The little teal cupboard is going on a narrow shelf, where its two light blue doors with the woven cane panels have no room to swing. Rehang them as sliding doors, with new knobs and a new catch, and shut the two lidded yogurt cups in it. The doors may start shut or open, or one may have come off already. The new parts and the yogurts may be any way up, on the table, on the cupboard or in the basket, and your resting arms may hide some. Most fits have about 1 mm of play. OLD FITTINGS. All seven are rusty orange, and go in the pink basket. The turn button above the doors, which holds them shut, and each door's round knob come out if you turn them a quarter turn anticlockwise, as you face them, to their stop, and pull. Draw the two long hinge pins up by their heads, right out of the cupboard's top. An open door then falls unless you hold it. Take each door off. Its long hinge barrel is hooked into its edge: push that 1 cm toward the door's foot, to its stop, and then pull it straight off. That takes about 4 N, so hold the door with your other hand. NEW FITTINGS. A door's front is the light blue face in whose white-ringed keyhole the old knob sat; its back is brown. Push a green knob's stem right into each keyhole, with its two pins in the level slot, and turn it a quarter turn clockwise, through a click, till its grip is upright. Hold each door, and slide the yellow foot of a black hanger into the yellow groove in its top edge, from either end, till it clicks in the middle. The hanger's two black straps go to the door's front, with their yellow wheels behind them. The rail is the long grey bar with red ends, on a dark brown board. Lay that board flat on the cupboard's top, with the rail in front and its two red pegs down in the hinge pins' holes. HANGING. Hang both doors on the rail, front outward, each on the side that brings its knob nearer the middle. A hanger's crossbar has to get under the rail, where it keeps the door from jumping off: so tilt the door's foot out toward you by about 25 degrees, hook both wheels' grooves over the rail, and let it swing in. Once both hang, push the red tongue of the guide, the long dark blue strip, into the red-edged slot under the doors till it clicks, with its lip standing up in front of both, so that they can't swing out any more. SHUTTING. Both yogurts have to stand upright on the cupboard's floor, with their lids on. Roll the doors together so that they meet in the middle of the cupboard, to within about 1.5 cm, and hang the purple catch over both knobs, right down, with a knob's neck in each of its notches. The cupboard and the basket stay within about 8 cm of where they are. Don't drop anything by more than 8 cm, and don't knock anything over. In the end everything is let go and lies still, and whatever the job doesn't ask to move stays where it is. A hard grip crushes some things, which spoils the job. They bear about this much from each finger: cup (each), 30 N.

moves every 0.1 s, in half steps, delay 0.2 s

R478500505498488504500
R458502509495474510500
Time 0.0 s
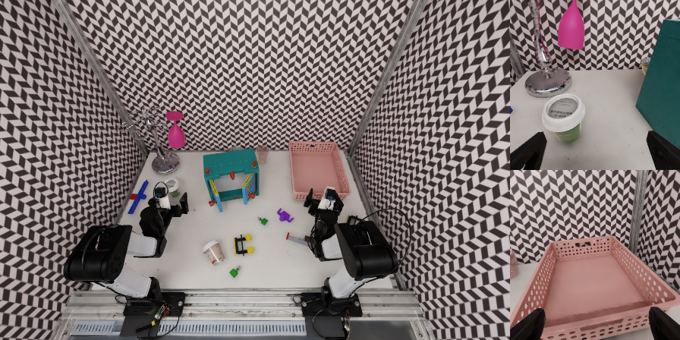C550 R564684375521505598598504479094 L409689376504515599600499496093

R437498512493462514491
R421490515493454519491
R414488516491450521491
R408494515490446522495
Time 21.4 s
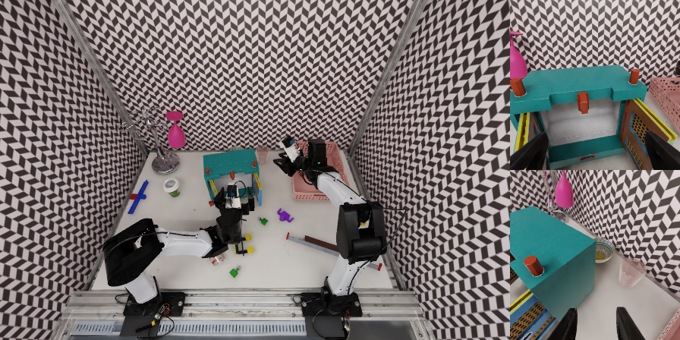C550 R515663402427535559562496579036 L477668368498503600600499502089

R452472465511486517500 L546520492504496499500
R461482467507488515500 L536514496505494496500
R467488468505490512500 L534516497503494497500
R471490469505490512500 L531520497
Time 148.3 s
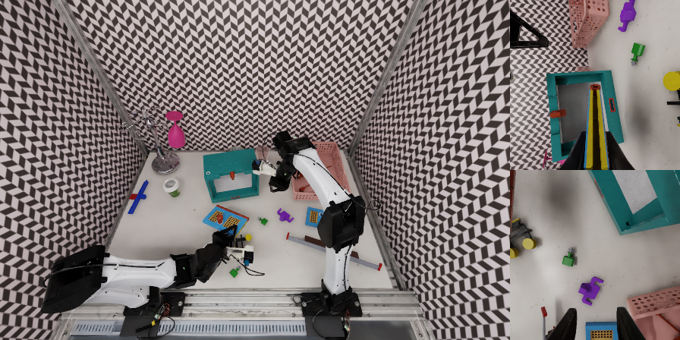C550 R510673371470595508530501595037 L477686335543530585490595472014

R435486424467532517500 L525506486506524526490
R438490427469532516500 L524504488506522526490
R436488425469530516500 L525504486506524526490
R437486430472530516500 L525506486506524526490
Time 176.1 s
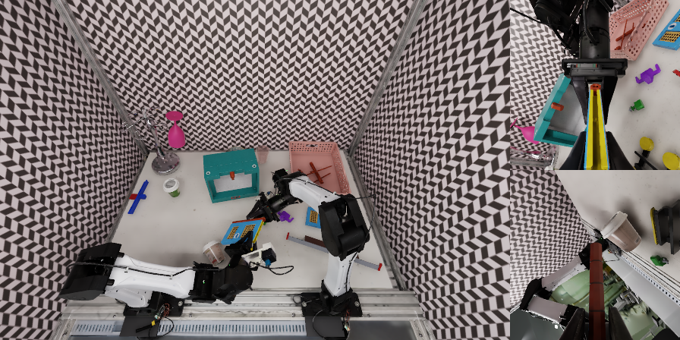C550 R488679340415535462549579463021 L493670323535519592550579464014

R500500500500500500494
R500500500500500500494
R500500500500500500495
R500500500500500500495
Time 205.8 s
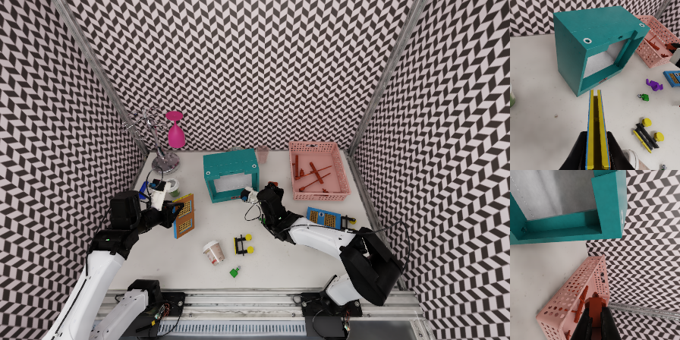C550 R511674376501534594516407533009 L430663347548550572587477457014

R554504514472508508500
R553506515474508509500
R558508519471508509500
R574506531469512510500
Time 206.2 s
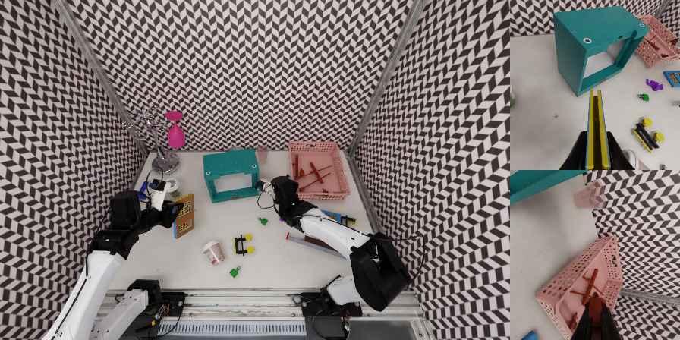C550 R524675380508547588524413544009 L430663347548550572587477457014

R559504526475510508500
R554518523472508508500
R556530523467508507500
R570530532465510509500
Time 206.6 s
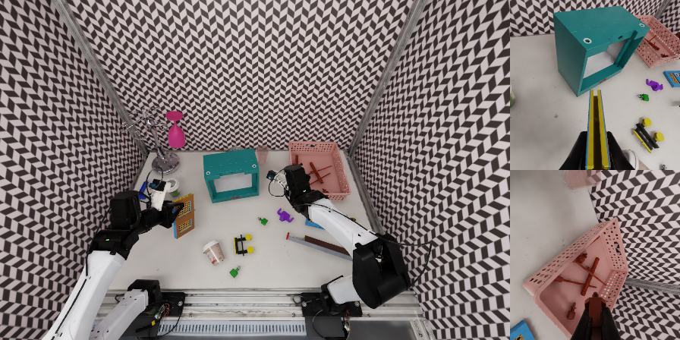C550 R535672385512554583532419548009 L430663347548550572587477457014

R560522527472510508500
R555526521472508508500
R556532523469508510500
R569534531467510510500
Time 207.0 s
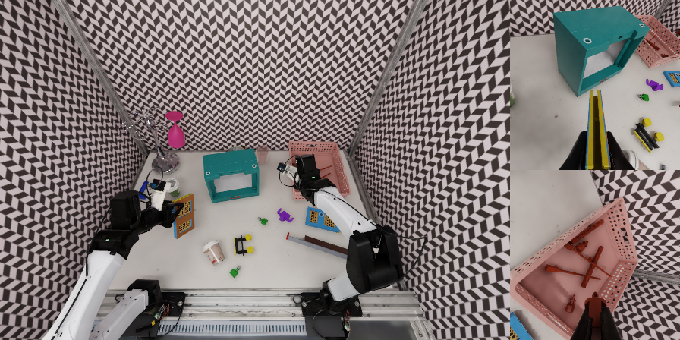C550 R546674390515563576539426554009 L430663347548550572587477457014

R561530522472510508500
R557538517471510509500
R556544516469508510500
R567546527468510512500
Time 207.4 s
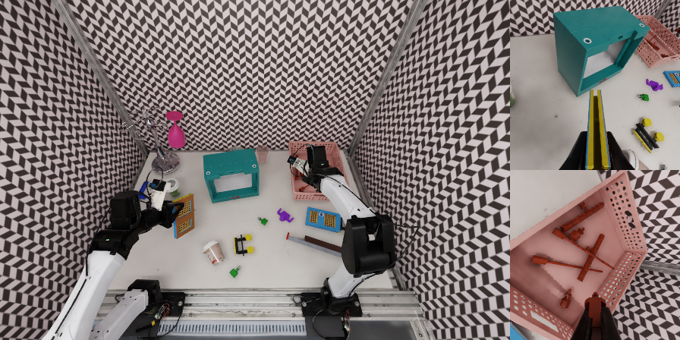C550 R556676396517571568546433558009 L430663347548550572587477457014

R558542516472510511500
R556548510472510511500
R553552510471508512500
R564558519471510512500
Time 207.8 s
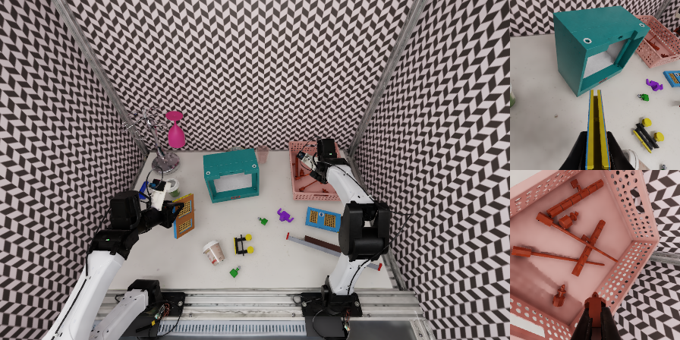C550 R566681401519578560553441561009 L430663347548550572587477457014

R556552510474510509500
R554558504474508509500
R549562505475508511500
R558566516476508512500
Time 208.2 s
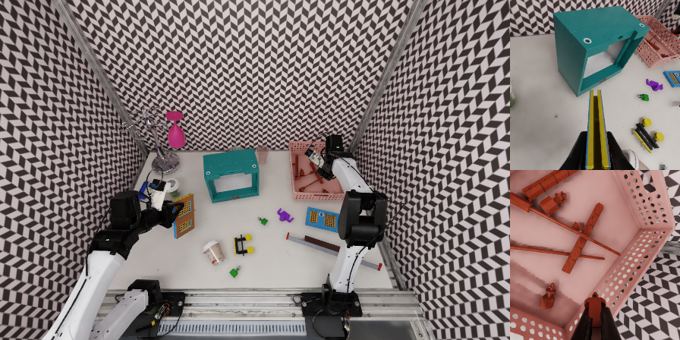C550 R575686405519584551559448562009 L430663347548550572587477457014

R552560505478508508500
R536570499482504507500
R515570495487500506500
R507572499490498506500
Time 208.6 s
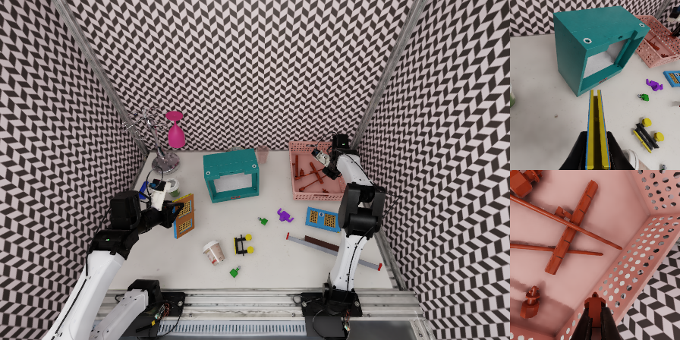C550 R583694409519587545564454561009 L430663347548550572587477457014

R503570497488498505500
R505572490488498505500
R504566486488498505500
R503562485488498505500
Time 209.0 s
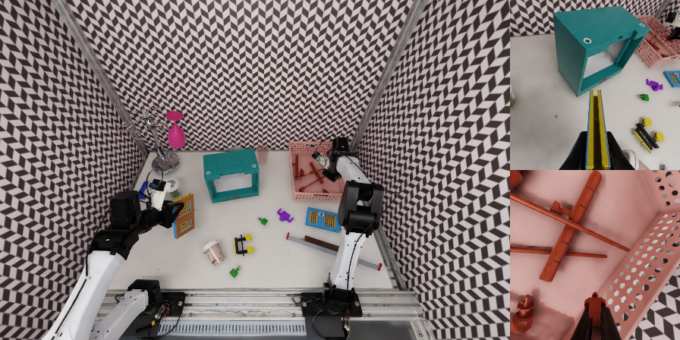C550 R584699410519588544565455561009 L430663347548550572587477457014

R504556486488498505500
R504554486488498505500
R503556485487498503500
R503556482485498505500
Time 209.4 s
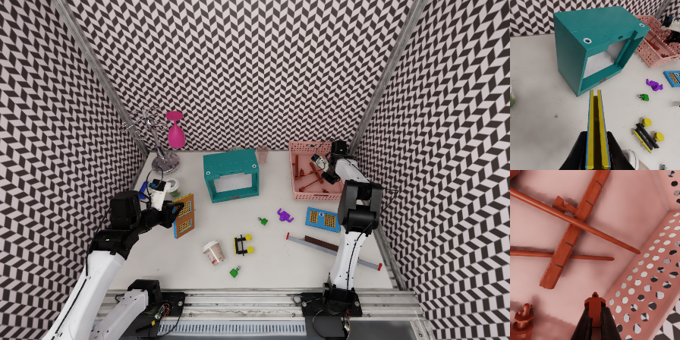C550 R584703410519588544565455562009 L430663347548550572587477457014

R503558482485498505500
R503552482485498505500
R503546482487498503500
R503540482488498505500
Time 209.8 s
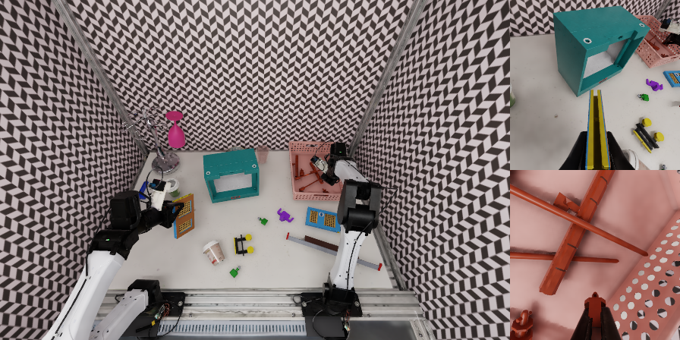C550 R584706410519588544565455562009 L430663347548550572587477457014

R503538482488498505500
R503536482488498505500
R503534485488498505520
R504532483487500503520
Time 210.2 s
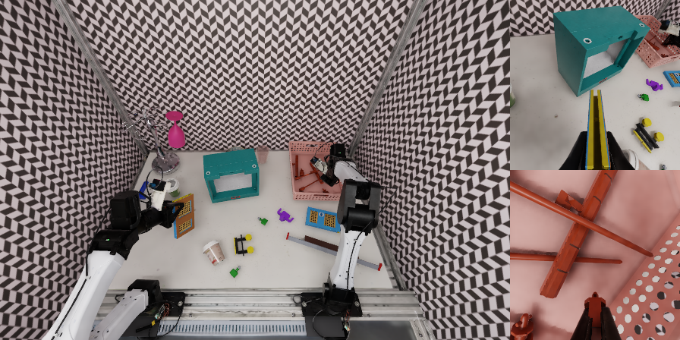C550 R584707410519588544565455562009 L430663347548550572587477457014

R503526485488500502513
R501514489493500501500
R499500496
R500496500
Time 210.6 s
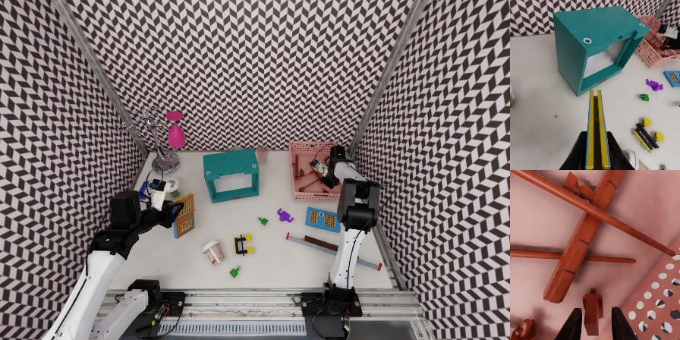C550 R585712408517590540566460564028 L430663347548550572587477457014

R500496500
R500494500
R501494502
R501494502
R501494502
R500494503
R500494503
R501494502
R501494502
R501494502
R500494503
R501496502
R501496502
R499470496498500501500
R498446488496500501500
R488410486496496501500
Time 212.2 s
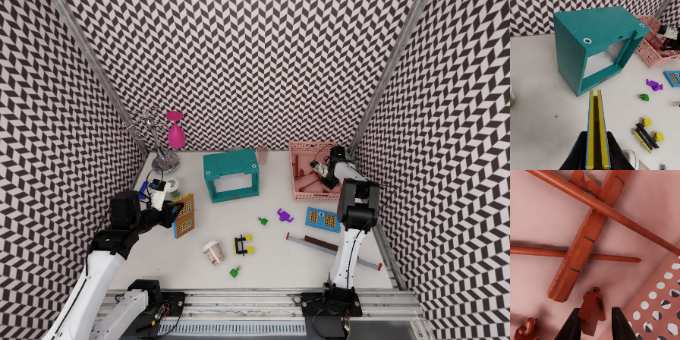C550 R584712407517591538566461564028 L430663347548550572587477457014

R480380486498494501500
R456392470500488503509
R434420454497482505509
R417454440492478506505
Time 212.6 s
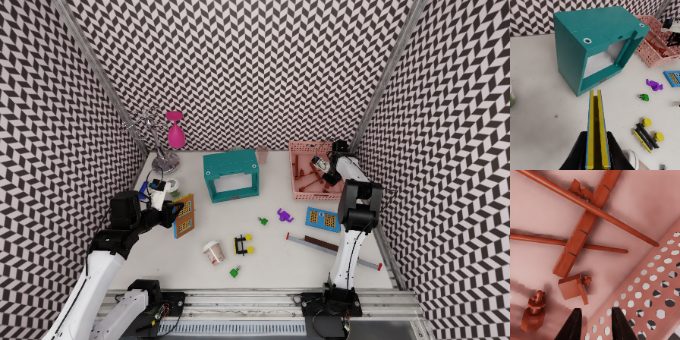C550 R584701406517592537565462566030 L430663347548550572587477457014

R430488452490480506500
R429500450487480506506
R432496448488482508507
R423488437488480508500
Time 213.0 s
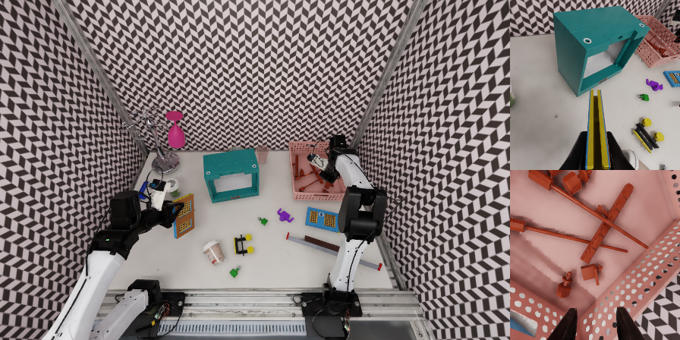C550 R575692400512592538560463571038 L430663347548550572587477457014

R436482452492482506500
R431482453494482505506
R430490449492480506506
R420496437488478508500
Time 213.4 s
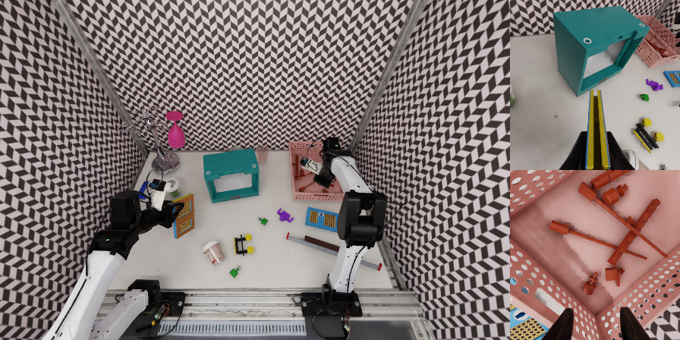C550 R566690393507594535555468577044 L430663347548550572587477457014

R434494451491482505500
R434492451492482506507
R432496445491482505507
R422500433488480508500
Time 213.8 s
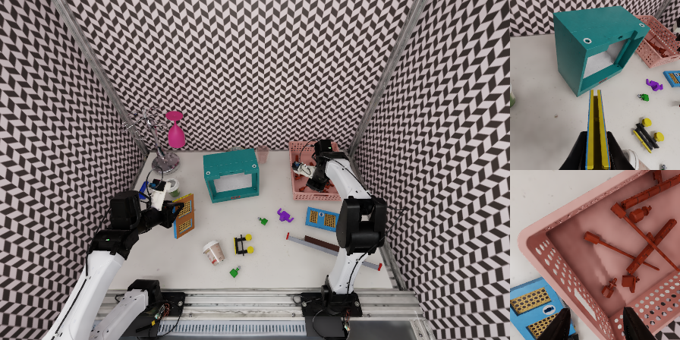C550 R557688387502595532548471583050 L430663347548550572587477457014

R436498447490484506500
R437498448491484508506
R435502445490484506506
R423506434488482508500
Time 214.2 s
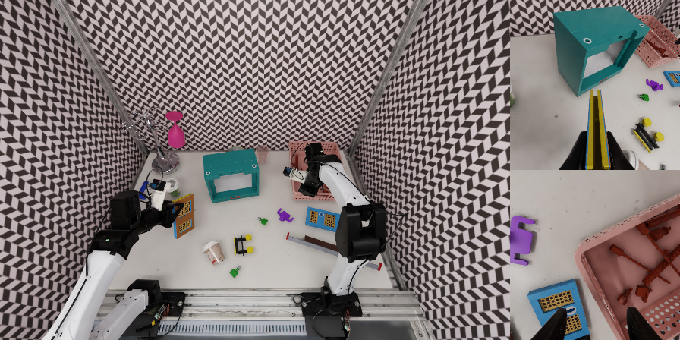C550 R547687380497596529540474588056 L430663347548550572587477457014

R436504447490486506500
R439504447491486508507
R438506445491486508507
R426510435488484508500
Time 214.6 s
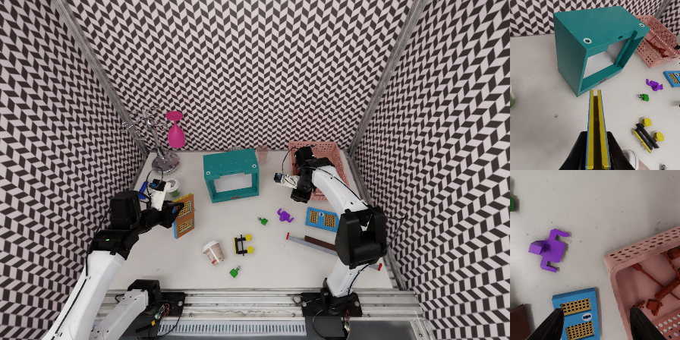C550 R537687373493596526532478592062 L430663347548550572587477457014

R436508447491486508500
R439510447491488508506
R439514444490488506506
R428516438488486508500
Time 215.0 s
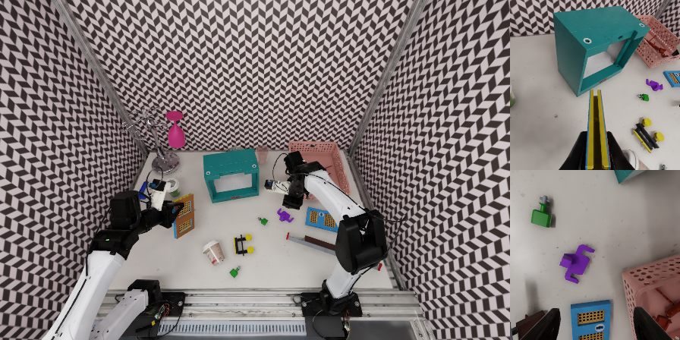C550 R527688366488597522524481595068 L430663347548550572587477457014

R439512450490488506500
R440514448490488506506
R439518447490488506506
R431524438488484508500
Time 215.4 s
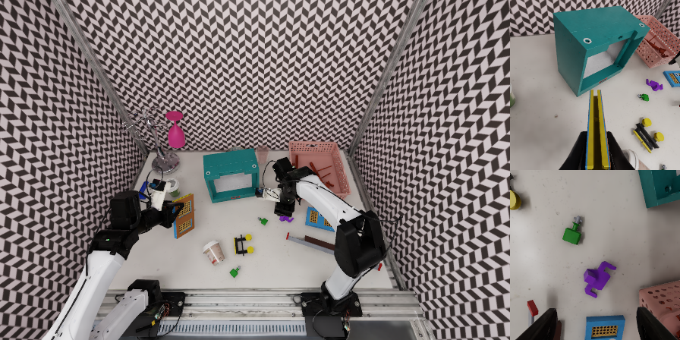C550 R518690359485597517516485598073 L430663347548550572587477457014

R440518448491488508500
R443518452491488508506
R437520451491488508506
R427526442491484508500
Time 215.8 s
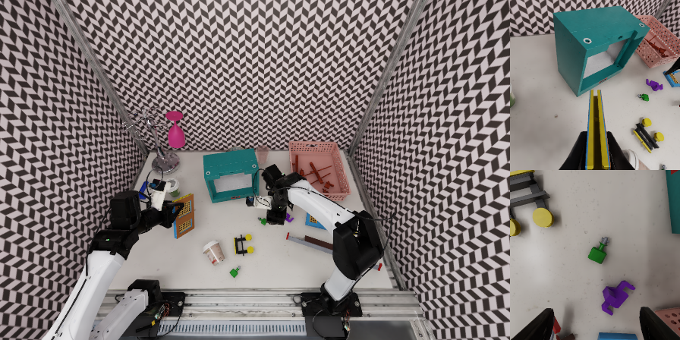C550 R509692352482598512508490599079 L430663347548550572587477457014

R442524450490488506500
R444530450488488505506
R442536450488488505506
R438544445487486503500
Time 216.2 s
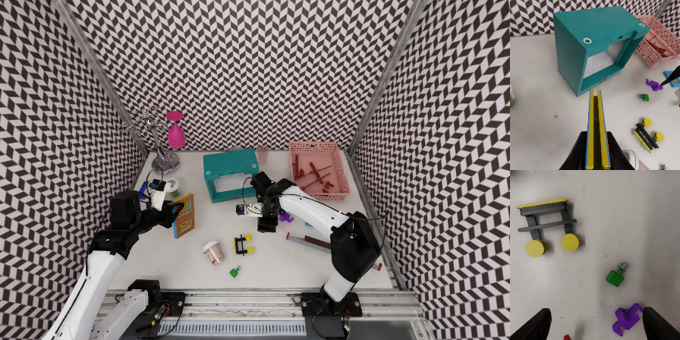C550 R500693345478597509500491600084 L430663347548550572587477457014

R445544447486486502500
R455540457487490500505
R463534463490492501505
R464534465490492501500
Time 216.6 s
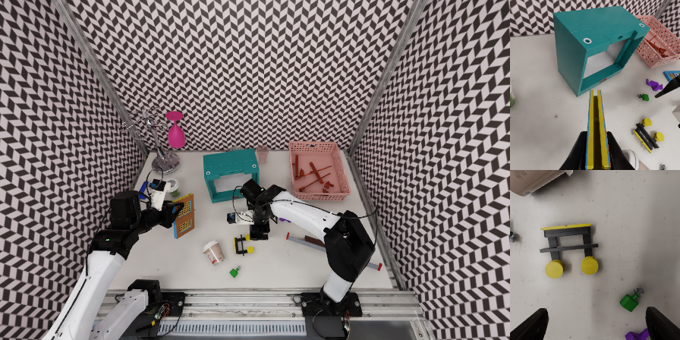C550 R492697339475597504492494599089 L430663347548550572587477457014

R470532465490494501500
R476532468489494499500
R481530472490496498500
R481528472490496498500
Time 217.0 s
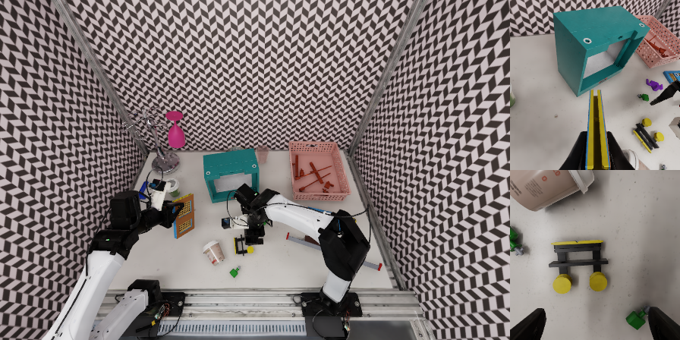C550 R487699336474597502488495599093 L430663347548550572587477457014

R482528473490496498500
R482526473490496498500
R484526475490496498500
R486522478492498499500
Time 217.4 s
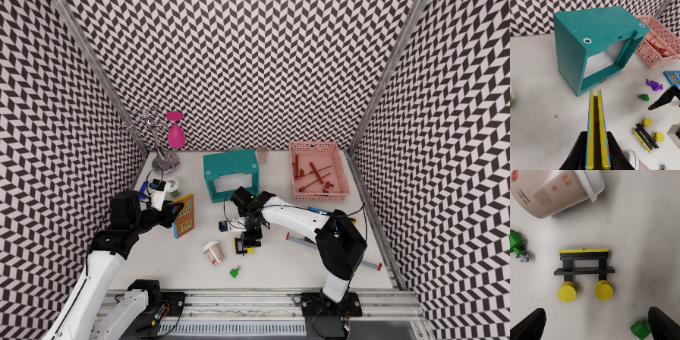C550 R484700334474596500486496599093 L430663347548550572587477457014

R490520482492498499500
R493518485493500498500
R494518484493500498500
R497518484493500498500
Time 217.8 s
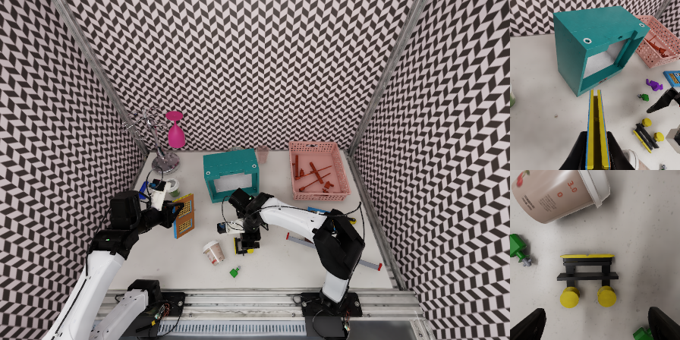C550 R483701333473596499485496599093 L430663347548550572587477457014

R497518484493500498500
R498518486493498498500
R501514489495500497500
R500508494
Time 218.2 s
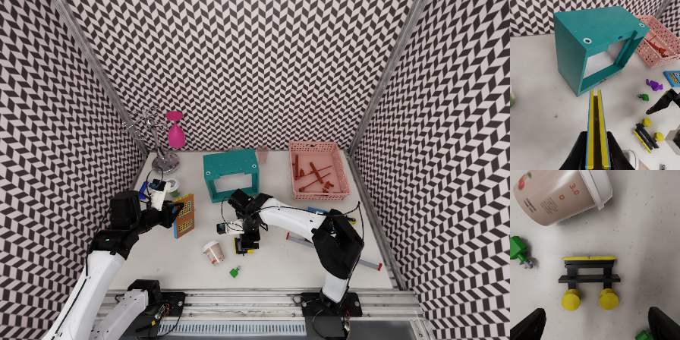C550 R482702332473596498485498599093 L430663347548550572587477457014

hold
hold
hold
hold
